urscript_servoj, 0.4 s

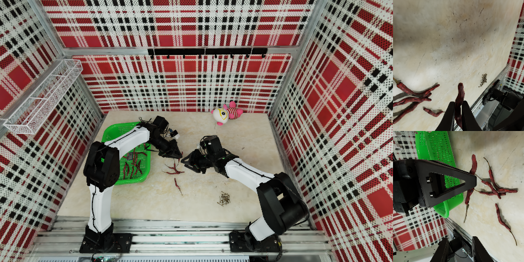R joints 30 87 51 -5 -38 64, 294 -18 148, 21 83 -52, -19 -49 -85, 26. L joints -24 122 97 -54 43 -18, 362 18 99, -15 -67 -72, -13 -71 69, 8. Camera -127 -70 878, 64 0 -77, 0 -100 0
servoj([0.5228, 1.5271, 0.8818, -0.0866, -0.6681, 1.1181]) # right
rq_move(177) # right
servoj([-0.4238, 2.1293, 1.6959, -0.9378, 0.7452, -0.3131]) # left
rq_move(233) # left

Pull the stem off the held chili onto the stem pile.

servoj([0.5285, 1.5306, 0.8641, -0.0602, -0.6509, 1.1324]) # right
servoj([-0.4158, 2.1234, 1.6912, -0.9161, 0.7637, -0.3079]) # left
rq_move(245) # left
